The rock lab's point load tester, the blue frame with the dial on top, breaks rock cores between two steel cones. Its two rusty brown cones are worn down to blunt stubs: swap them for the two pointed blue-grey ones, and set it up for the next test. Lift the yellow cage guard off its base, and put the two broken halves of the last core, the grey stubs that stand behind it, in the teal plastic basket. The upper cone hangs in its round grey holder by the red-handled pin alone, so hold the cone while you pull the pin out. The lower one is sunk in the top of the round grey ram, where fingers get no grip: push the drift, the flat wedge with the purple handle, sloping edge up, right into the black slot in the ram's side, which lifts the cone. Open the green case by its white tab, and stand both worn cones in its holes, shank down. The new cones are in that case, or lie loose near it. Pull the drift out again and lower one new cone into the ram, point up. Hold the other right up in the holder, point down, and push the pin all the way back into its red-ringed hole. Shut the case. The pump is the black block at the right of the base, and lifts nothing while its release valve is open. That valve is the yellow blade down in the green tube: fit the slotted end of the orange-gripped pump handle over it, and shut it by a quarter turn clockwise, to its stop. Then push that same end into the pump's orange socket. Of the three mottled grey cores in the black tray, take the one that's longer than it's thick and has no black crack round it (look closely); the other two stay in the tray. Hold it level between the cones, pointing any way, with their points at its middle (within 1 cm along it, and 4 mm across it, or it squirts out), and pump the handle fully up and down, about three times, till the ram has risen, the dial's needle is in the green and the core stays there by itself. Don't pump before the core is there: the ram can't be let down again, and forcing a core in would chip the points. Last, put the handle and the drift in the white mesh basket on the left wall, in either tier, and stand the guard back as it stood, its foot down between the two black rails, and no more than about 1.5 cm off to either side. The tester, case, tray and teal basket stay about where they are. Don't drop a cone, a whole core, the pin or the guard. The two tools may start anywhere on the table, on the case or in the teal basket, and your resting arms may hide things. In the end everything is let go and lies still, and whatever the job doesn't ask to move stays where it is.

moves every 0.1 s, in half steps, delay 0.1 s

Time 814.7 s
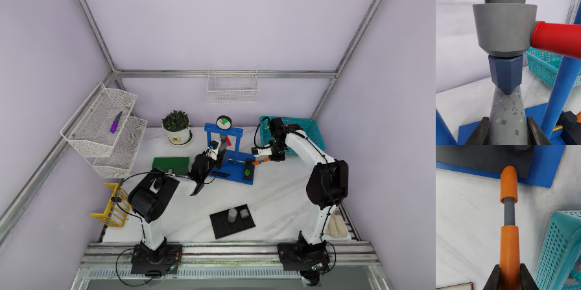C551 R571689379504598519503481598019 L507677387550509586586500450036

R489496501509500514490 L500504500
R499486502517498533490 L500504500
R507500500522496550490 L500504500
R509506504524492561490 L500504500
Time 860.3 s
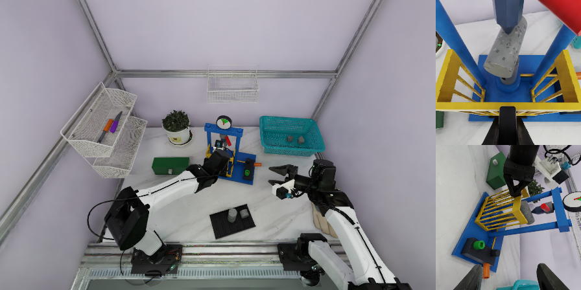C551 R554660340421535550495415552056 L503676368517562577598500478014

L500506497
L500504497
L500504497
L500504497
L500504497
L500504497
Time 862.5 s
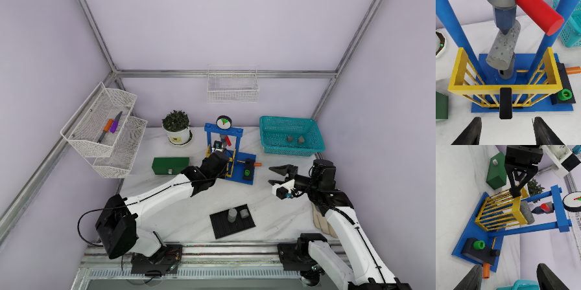C551 R554660340421535550495415552056 L502668360520560577597498476051

L484490475498496503500
L492512494495494506500
L499512502496496505500
L502512504
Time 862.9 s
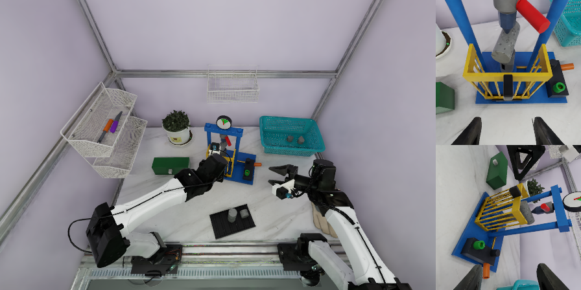C551 R554660340421535550495415552056 L500666356519561577597499476051

L505506504499498502500
L503498502
L503496502
L503492502
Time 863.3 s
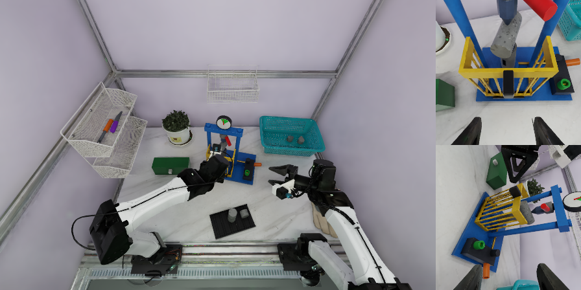C551 R554660340421535550495415552056 L500669356517563575597501477051

L502490501
L502490501
L502490501
L502490501
L502490501
L502490501
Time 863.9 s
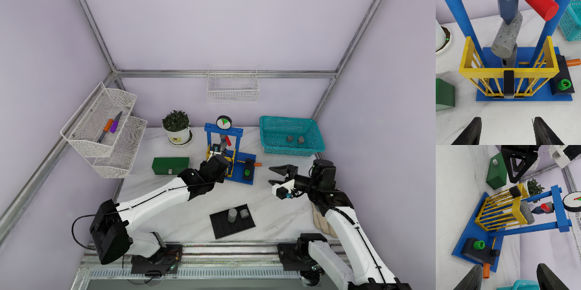C551 R554660340421535550495415552056 L500669356517563576597501477051

L502492501
L503492502
L503492502
L502492501
L502492501
L502494501
L502494501
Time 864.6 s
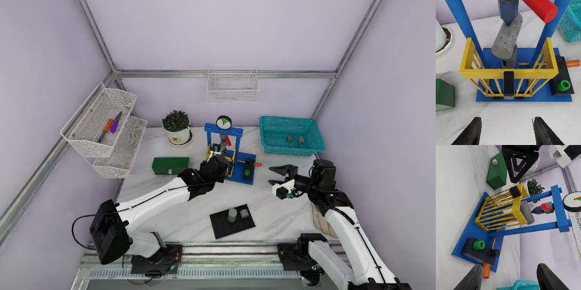C551 R554660340421535550495415552056 L500668356517563576597501478051

L502496501
hold
hold
hold
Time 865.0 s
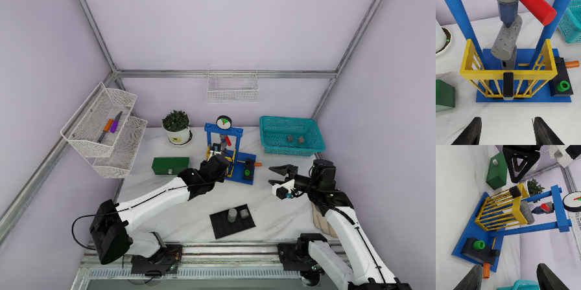C551 R554660340421535550495415552056 L501668356517563576597501478051

hold
hold
hold
hold
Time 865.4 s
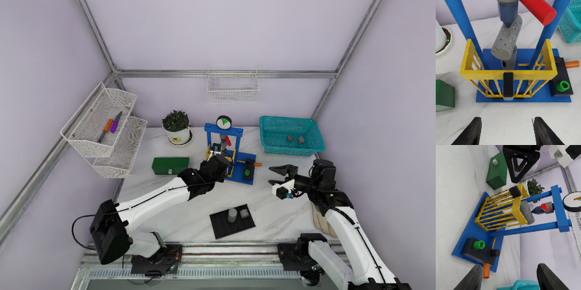C551 R554660340421535550495415552056 L501668356517563576597501478051

hold
hold
hold
hold
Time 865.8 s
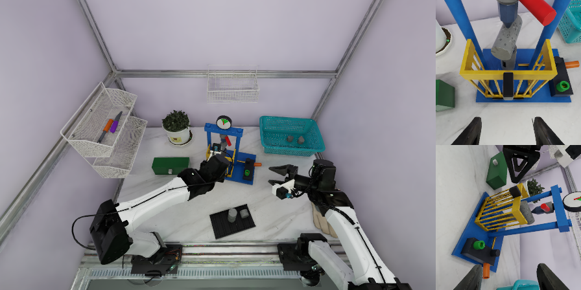C551 R554660340421535550495415552056 L501668356517563576597501478051

hold
hold
hold
hold
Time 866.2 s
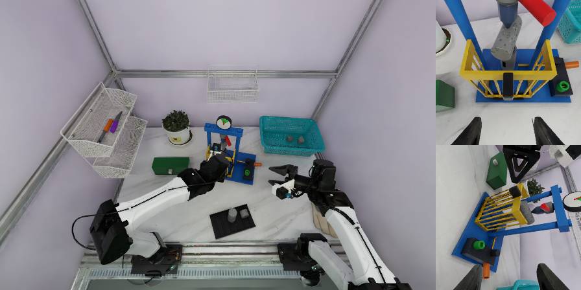C551 R554660340421535550495415552056 L501668356517562576597500478051

done
